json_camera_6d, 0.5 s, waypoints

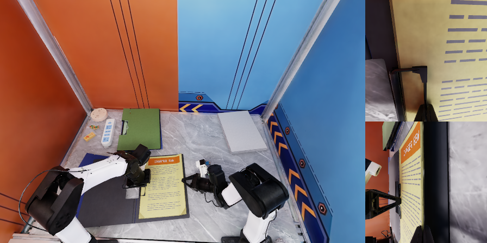R 9 286 824, -85 2 52, 44 56 70, 2. L -181 301 816, 15 64 75, 98 -17 -6, 4. Camera 835, 1 -65 -76
{"right": {"position": [0.009, 0.286, 0.824], "rotation": [0.284, -0.826, 0.487, 0.440, 0.564, 0.699], "gripper": 0.002}, "left": {"position": [-0.181, 0.301, 0.816], "rotation": [-0.087, -0.748, 0.658, 0.984, -0.167, -0.059], "gripper": 0.004}}

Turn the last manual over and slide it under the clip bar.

{"right": {"position": [0.009, 0.286, 0.822], "rotation": [0.275, -0.826, 0.491, 0.437, 0.563, 0.702], "gripper": 0.012}, "left": {"position": [-0.181, 0.299, 0.816], "rotation": [-0.092, -0.750, 0.655, 0.987, -0.154, -0.037], "gripper": 0.019}}
